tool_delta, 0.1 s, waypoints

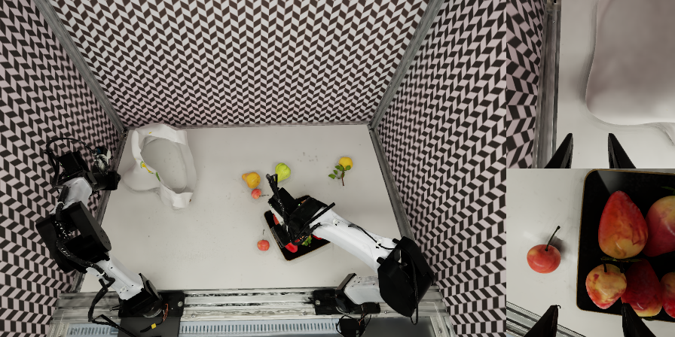R 91 882 303, -13 98 11, 87 6 50, 55. L -526 862 516, 1 79 61, 100 0 -1, 32. Camera 978, -2 84 54, 100 2 0

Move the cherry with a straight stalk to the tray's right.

R509451499495496481499 L500500500500500500501
